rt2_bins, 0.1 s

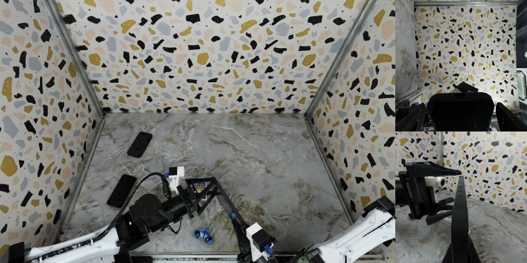R 58 -54 287, 88 48 -1, 48 -87 8, 10. L 149 15 304, 47 -88 8, -4 7 100, 82. Camera -138 62 889, 65 -1 -76, 0 -100 1

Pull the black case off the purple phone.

0 128 128 128 128 128 128 255 128 128 128 128 128 128 26
